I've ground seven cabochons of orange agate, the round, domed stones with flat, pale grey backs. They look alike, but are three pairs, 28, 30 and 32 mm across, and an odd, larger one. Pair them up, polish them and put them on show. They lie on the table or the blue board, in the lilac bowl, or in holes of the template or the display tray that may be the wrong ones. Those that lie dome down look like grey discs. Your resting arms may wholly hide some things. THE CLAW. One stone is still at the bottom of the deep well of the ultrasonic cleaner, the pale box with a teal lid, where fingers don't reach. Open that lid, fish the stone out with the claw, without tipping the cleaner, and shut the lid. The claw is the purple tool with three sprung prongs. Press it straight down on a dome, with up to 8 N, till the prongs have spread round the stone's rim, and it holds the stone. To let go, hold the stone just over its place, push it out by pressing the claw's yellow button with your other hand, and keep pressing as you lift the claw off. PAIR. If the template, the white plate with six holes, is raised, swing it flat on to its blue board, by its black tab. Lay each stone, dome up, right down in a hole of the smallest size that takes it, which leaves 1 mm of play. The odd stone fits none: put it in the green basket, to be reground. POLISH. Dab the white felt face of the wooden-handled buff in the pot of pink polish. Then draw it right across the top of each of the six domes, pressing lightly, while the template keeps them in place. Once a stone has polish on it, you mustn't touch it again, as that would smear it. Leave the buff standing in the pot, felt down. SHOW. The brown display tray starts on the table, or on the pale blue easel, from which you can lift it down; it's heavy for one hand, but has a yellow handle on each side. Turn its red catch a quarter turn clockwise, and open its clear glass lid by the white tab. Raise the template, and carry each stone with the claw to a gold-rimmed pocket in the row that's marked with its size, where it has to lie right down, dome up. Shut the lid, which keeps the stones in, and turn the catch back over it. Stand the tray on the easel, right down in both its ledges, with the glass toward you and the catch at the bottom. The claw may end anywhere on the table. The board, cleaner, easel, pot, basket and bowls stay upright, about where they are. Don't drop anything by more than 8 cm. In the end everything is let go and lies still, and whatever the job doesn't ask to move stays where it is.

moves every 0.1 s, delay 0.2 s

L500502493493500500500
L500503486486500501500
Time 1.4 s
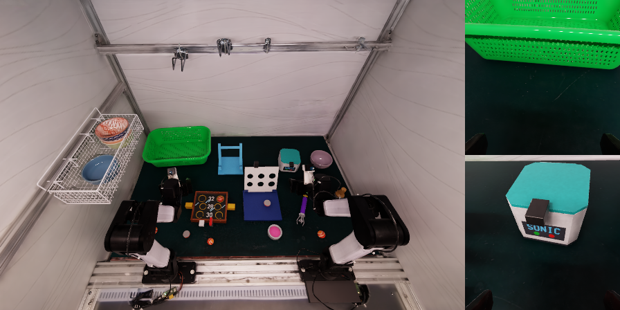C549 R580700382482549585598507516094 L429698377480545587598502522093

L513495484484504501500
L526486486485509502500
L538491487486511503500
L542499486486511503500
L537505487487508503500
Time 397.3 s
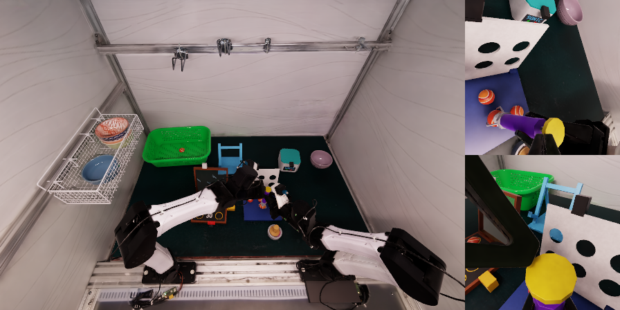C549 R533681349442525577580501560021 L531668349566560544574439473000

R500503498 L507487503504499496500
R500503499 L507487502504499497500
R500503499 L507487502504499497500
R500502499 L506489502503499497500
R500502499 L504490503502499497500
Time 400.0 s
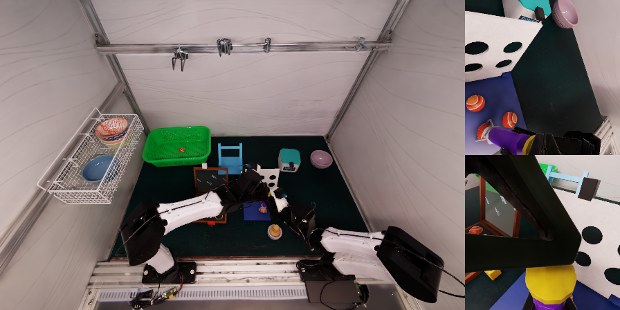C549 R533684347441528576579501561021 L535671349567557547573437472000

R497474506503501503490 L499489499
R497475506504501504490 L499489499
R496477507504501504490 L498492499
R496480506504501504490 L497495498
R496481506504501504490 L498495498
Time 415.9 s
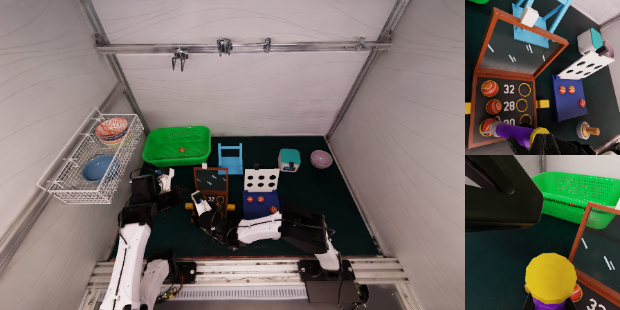C549 R459681341441525577580502560021 L457664342554558561578438490000

L503507500
L503507500
L501506500
L499506500
L499506500
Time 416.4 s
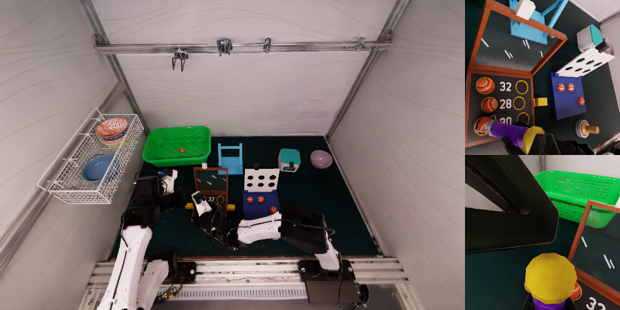C549 R459682341441525577580501560021 L458664342554558561577437491000

L499506500
L500506500
L500504500
hold
hold
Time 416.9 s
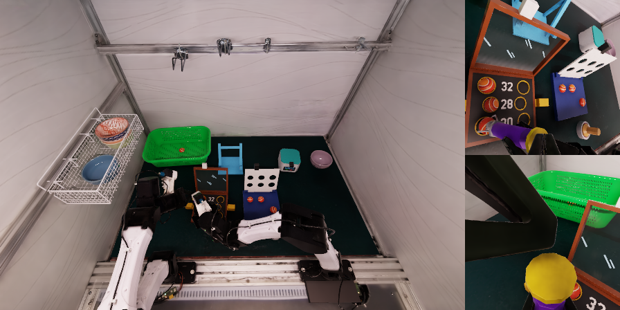C549 R459682341441525577580501560021 L458666342553558562578437492000

hold
hold
hold
R498500500 L503502498
R497501500 L507504497
R496502500 L506506499
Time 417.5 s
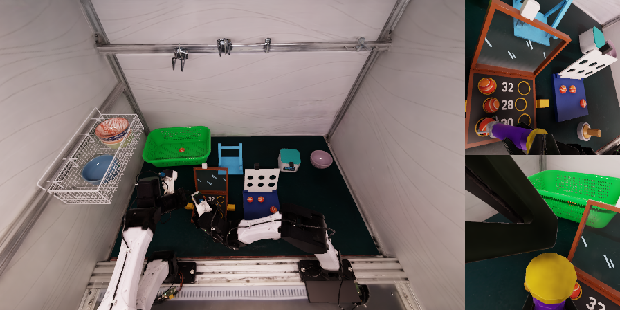C549 R459682341442526577580501560021 L458666342553558562578438492000

R496504500501499501490 L502506502502499500500
R496506500 L498508503501499500500
R497506500 L498508501
R497505500500500501490 L499507500500499500500
R498503500 L499504500
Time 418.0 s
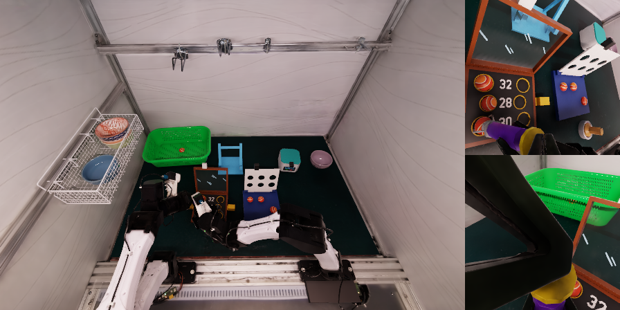C549 R459684340442526577580501560021 L460670341553558562578438491000

R498502500 L499504501
R498501500 L498504501
R498500500 L498506501499500500500
R498500500 L499506500
R498499500 L499505500
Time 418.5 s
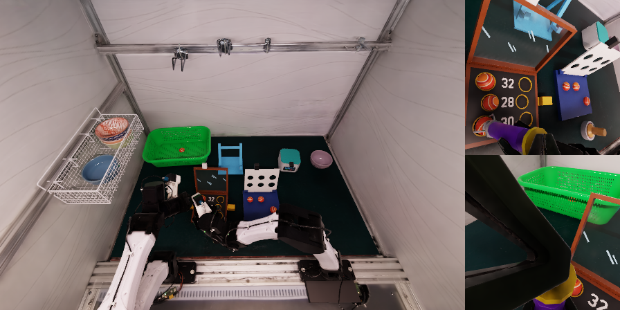C549 R459685340442527577580500560021 L460672341553558562578438492000

R498499500 L499503500
R498498500 L499502500
R498497500
R499497500
R499498501
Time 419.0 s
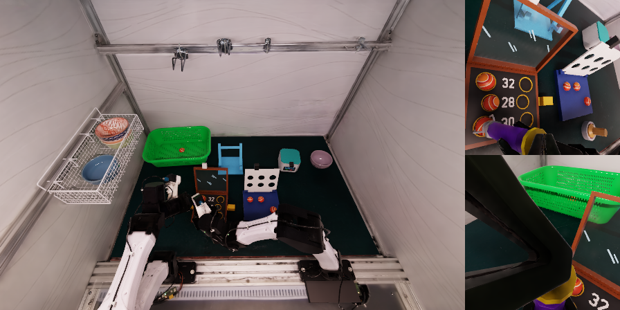C549 R459686340442526577580501560021 L460672341553558562578438492000

R499498501
R499498501
R499498501
R499497501
R499498501
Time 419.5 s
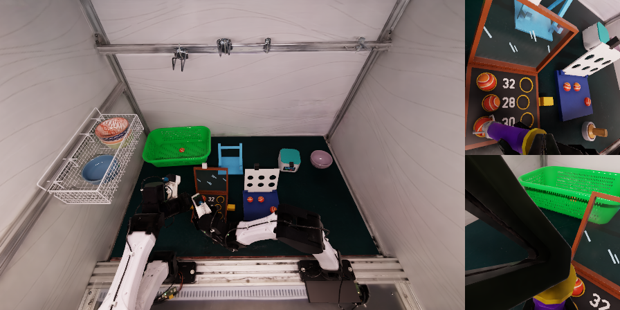C549 R458686340441526577580501560021 L460672341553558562578438492000

R499498500
R499498500
R499496501
R499495500
R499493500 L501502499
R499490501
R499488501 L500502499
R499486501501500502490
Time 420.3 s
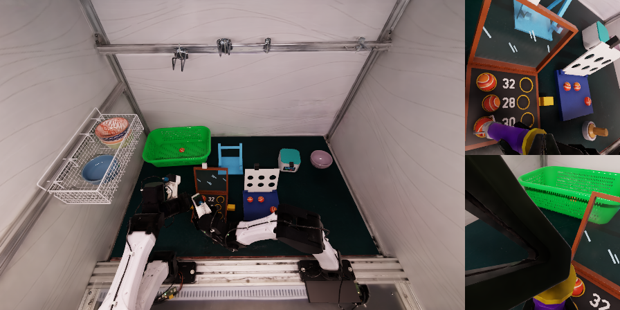C549 R458686340441526577580501560021 L460672341553558562578438491000

R500482500 L500497499
R500478500 L500492499
R500474500 L500488499
R500470500 L500483500
R500471501 L500483500
R501473500 L500486501
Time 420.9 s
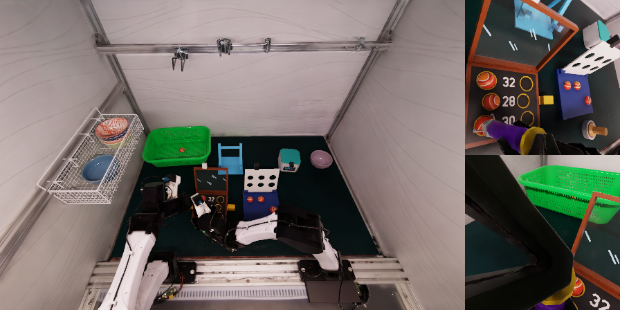C549 R458685340442527577580500560021 L460672341553558561578437492000

R502478500 L500490500
R503479500 L500491500
R503478500 L500491501
R502478500 L500490501
R502480500 L500492501
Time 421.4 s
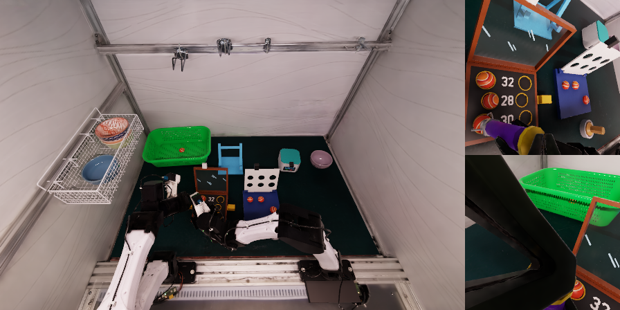C549 R458683340442527577580500560021 L460670341553559561578437492000

R501485500 L499496501
R500495500
hold
hold
hold
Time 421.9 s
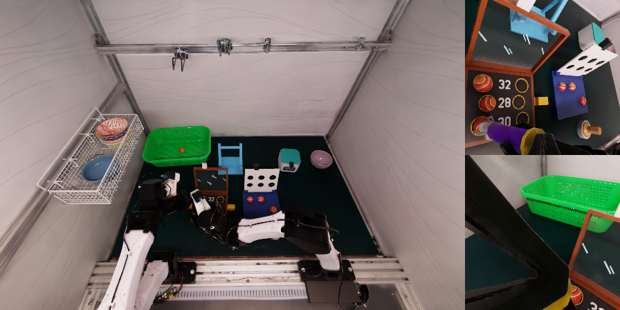C549 R458678340441524577580502560021 L460668341554557562577437491000

R499503500
R498505500 L499502500501499500500
R498508500 L498503500
R498510500 L498504500
R498514500 L498507501
R498516500 L498508501
R497519500 L498509501
R497522500 L498509500
R498524500 L498510500
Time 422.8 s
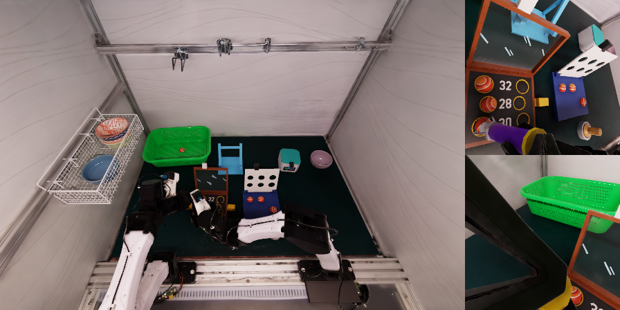C549 R458678340441524577580502561021 L460668341553557563577437491000

R499525499499500498490 L499509500
R500525499499500497490 L500507500
R500523500499500497490 L501508500
R500522500 L501509500500501500500
R500521499 L501510500
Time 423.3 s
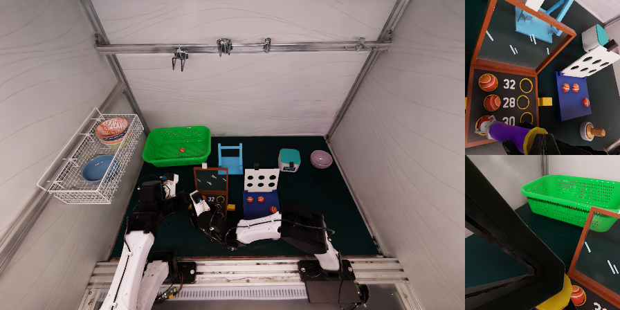C549 R457680340441524577579503561021 L459670341552558563578438493000

R500519499 L501511499
R500519500 L501510499
R500516499 L501508499
R501512499 L501504500
R502508499 L501504500
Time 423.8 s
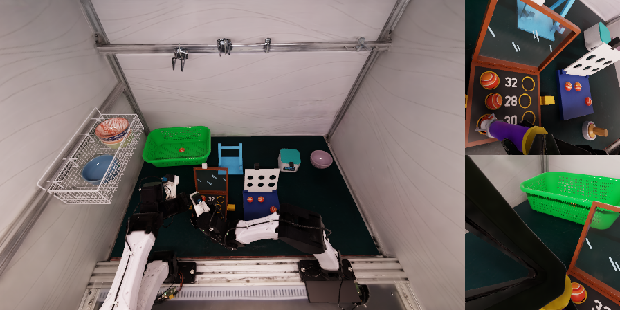C549 R457683340441525577580502561021 L459672341552558562578437493000

R502508499 L501504501
R502508499 L501504500
R502508500 L500503500
R502507499 L500503499
R502507499 L500503499
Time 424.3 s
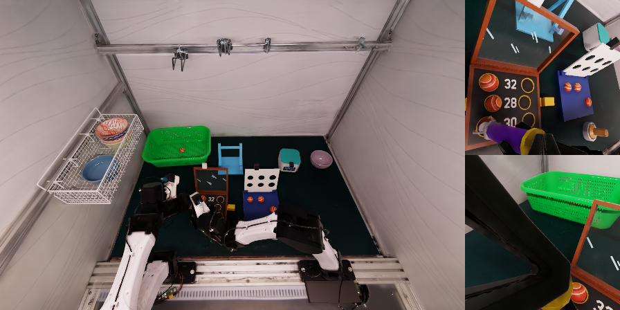C549 R457683340441524577580502560021 L459672341553557563578438491000

R502507499 L500503499
R502507499 L499503499
R502507499 L499503499
R502507499 L499503499
R501506500 L499503499
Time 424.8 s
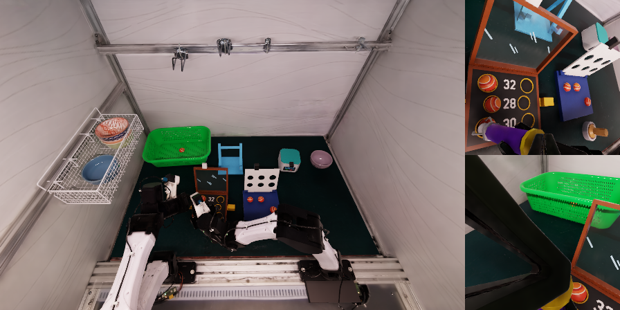C549 R457683340441524577580503560021 L459672341554557563577437491000

R501506500 L499503499
R501506500 L499503499
R501505500 L499503499
R501505500 L499503499
R501505500 L499503499
R501505500 L500503499
R501505500 L500503499
R501505500 L500502499
R501505500 L499502499
R501504500 L500502499
R501504500 L500502499
R501504500 L500502499
R501504500 L499502499
R501503500 L500502499
R501503500 L500502499
R501502500
R501502500
R501502500
R501502500
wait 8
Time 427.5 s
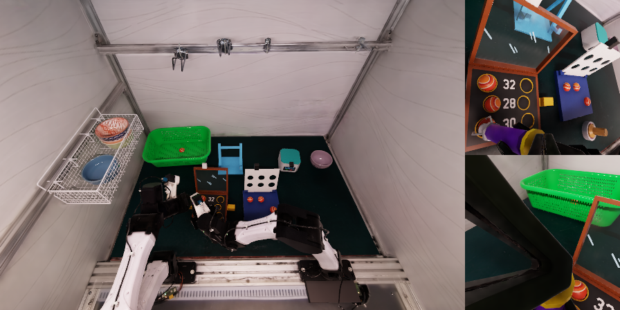C549 R457684340441525576579502561021 L459672341554557563577437491000

R503497502 L502497502
R505494504501501501490 L504493503501500500500
R506492506 L505491504
R503488506501501504490 L504490504
R502488504501500503490 L504490504
R502489503 L503492504
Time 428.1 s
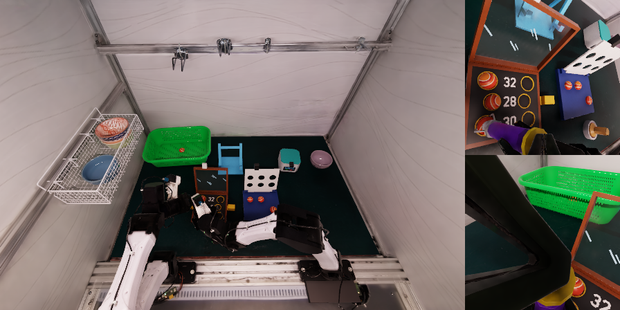C549 R458686340441526577580501561021 L460673341553559562578438492000

R501490503 L502495503
R501491503 L502498503
R501491503 L502498503
R500491501500499501490 L502498502
R499492500 L502498501
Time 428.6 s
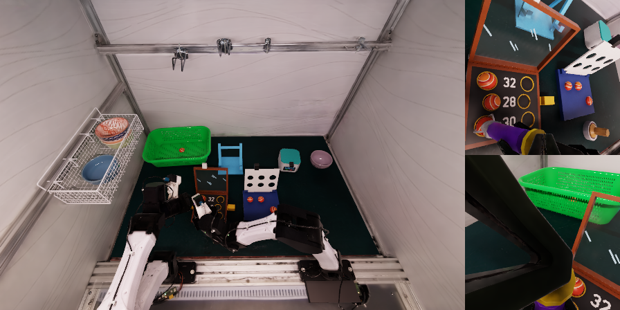C549 R458686340441525577580502561021 L460673341553558562578438492000

R500492500 L502498501
R500492500 L501498501
R500492501 L501498501
R500492501 L501498501
R500492501 L502497501
R500492500 L502498501
R499492500 L501497500
R500492500 L501498500
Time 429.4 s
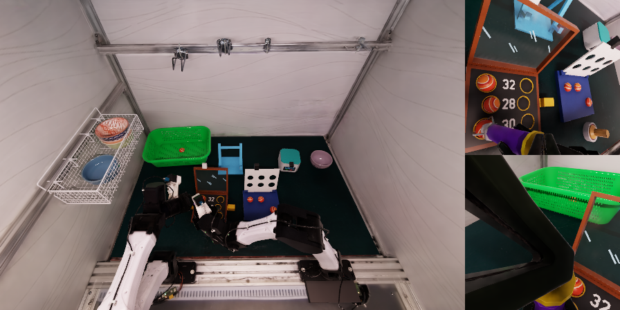C549 R458686340441526576579501561021 L460673342553557563578438491000

R500492501 L501498500
R500492501 L502498499
R500493501 L501498499
R500493501 L501498499
R500493501 L501498499
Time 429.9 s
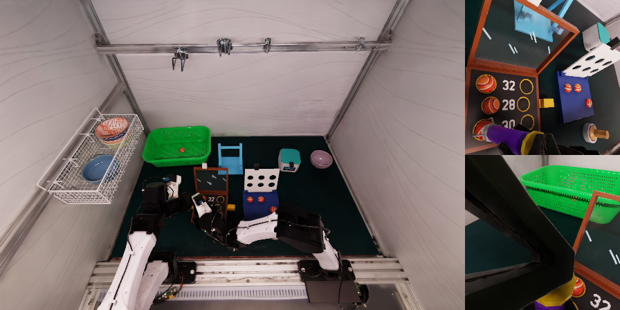C549 R458686341440527576579501561021 L460673342553557563578438491000

R500491501 L501498499499500500500
R499490501 L500499499
R499487501502501503490 L499500499
R498484501502501503490 L498500499
R498480502502501503490 L498495500
R498477502502501503490 L499490500
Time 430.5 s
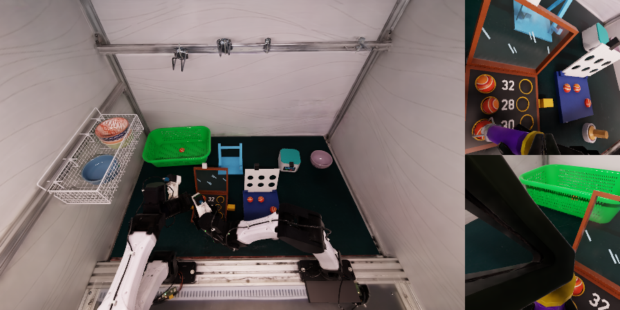C549 R459686340441527576579501562021 L460673342553557563577437491000

R498473502502502504490 L499486500
R497470503502502506490 L499483501
R495472503502502508490 L499483503
R494473504502502509490 L499483506504500500500
R492473505502502510490 L499482508507500500500
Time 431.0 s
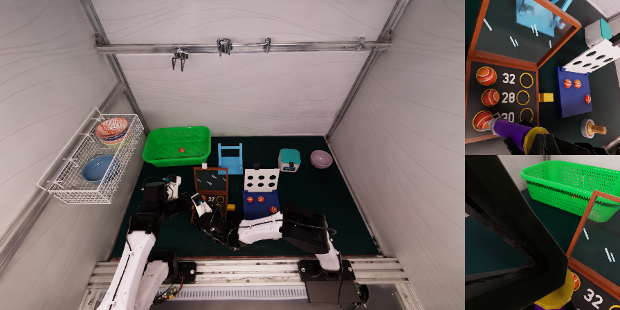C549 R460685339441531575578496563021 L460673340553560560578437495000

R492473506502503511490 L499481509507500500500
R492472506502503511490 L499481510508500500500
R492472506502503512490 L499480510508500500500
R492474506502503511490 L499481510508501500500
R494477505502502510490 L500485508507501500500
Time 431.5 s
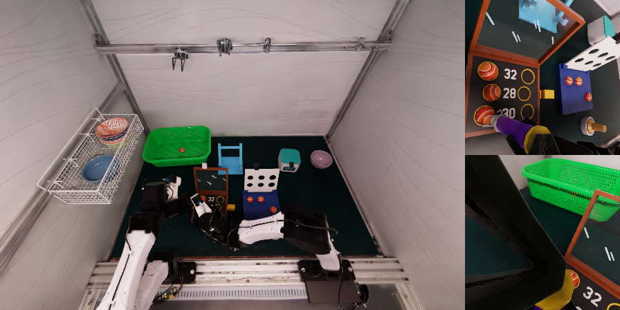C549 R460684339441532574577495563021 L460673339553562559578437496000

R494481503501501510490 L500490506506501500500
R494484501501500509490 L502494503504501500500
R494487499500499507490 L502496502
R494491498500499505490 L502497501
R496494497500498504490 L502499500
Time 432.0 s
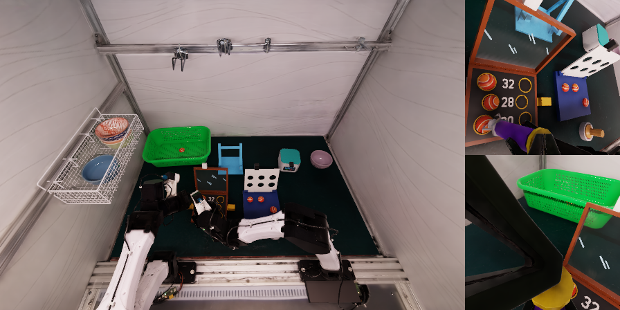C549 R459680341442527577580498560021 L460669341552559562578438494000

R497497497 L502499499
R498499498 L501501498
R498500498 L500502498
R499501498 L500503498
R499501498 L500503498
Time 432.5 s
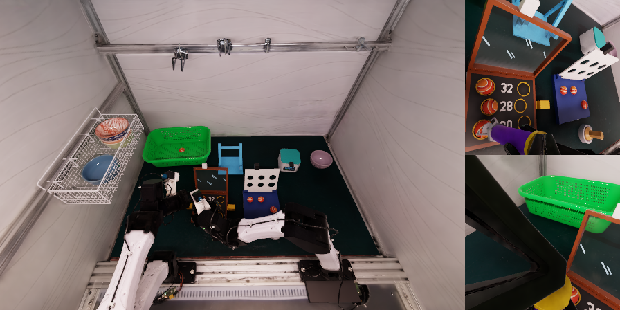C549 R458678341442524577580501560021 L460668342552557564578438492000

L500503498
L500503498
L500503498
L500503498
R501502500 L500503498
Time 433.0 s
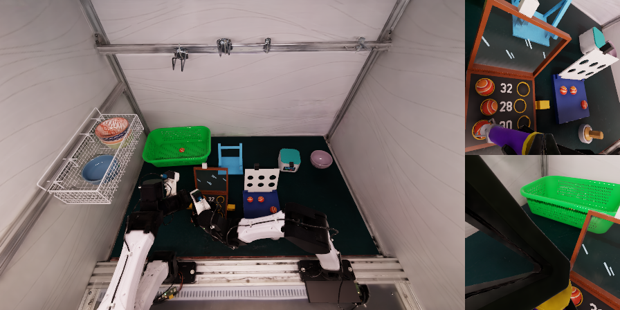C549 R458678341440524577579502561021 L460668342552557564578438491000

L500503498
L500502499
L500502499
hold
hold
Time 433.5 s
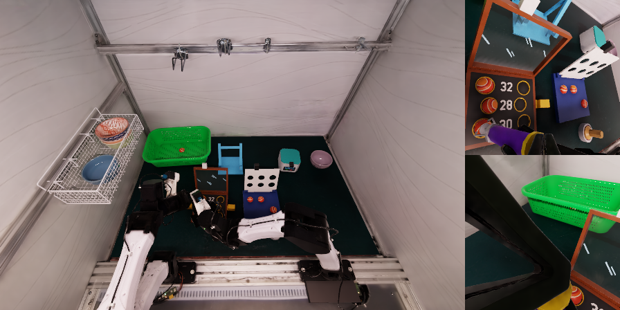C549 R458678340440524576579502562021 L460668342552557563578438492000

R501501501 L498487500
R502503501500501498490 L496473501501500500500
R516491498500494498490 L478463502
R530481496500486496490 L461461502
R541478495500484496490 L469475500
R540476498500486498490 L492488495502506500500
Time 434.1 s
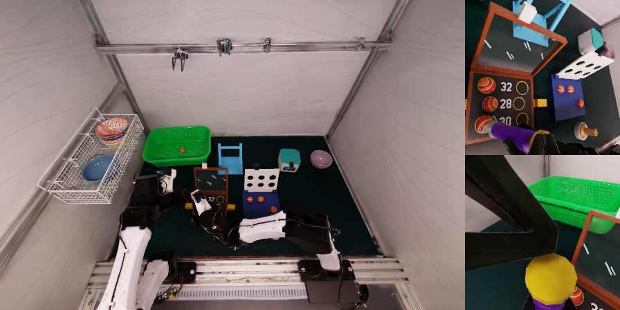C549 R460677340438524575577502563021 L455661342550558564578438495000

R535488496500487497490 L509496492502509499500
R535505493499487493490 L507493495504506500500
R536513492499487491490 L504492499505504500500
R537513492499487492490 L503491501505502500500
R538512493498487492490 L501492502504501500500
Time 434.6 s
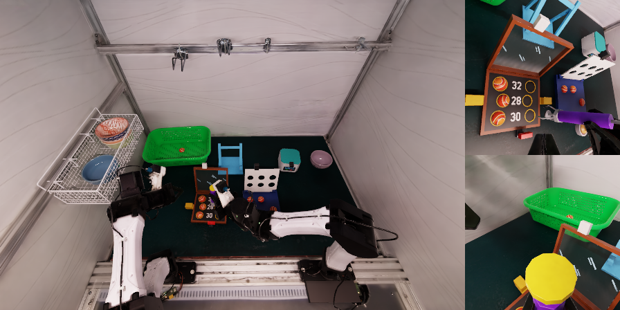C549 R481665341429522567569503573021 L449659341552560561578437495000

R539513492498487492490 L500493503504500500500
R538517490497487491490 L499495503
R538521488496486491490 L499497503
R538524487495485490490 L499498503
R537525486495484490490 L499499502
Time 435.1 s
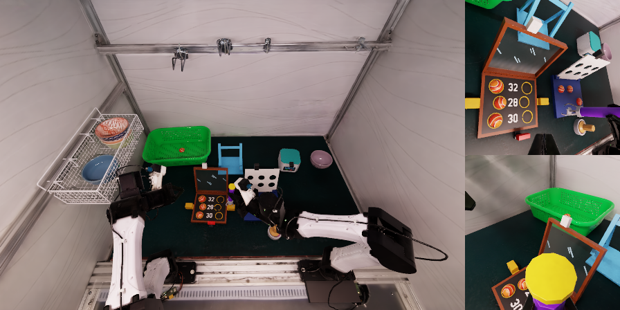C549 R499662342423521560562502579021 L450657341553558562577437492000

R537525485495483491490
R537525483495483492490
R535526483495482492490
R534525483496483493490
R534525485496483494490
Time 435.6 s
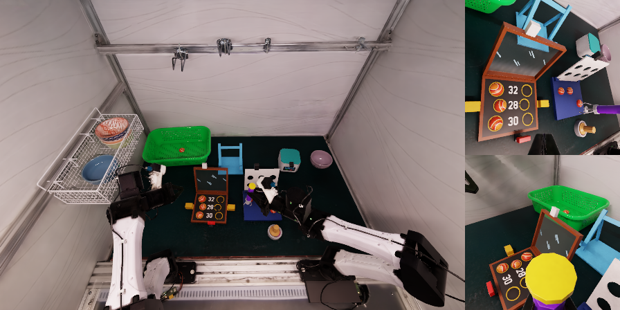C549 R518662342417521553554500584021 L450657342553557563578438491000

R529525485496484495490
R528526488496486495490
R528527491497487496490
R520526490496488496490
R516528493495491497490
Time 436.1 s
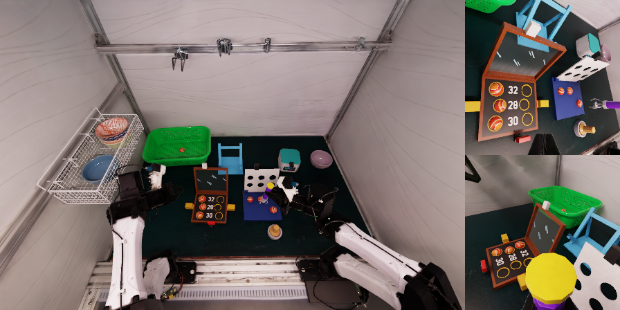C549 R533663343415519549549496587021 L450657342553557563578437491000

R511527494495492498490
R511528497495494498490
R509527500494497498490
R505524498494497498490
R503522498494497498490
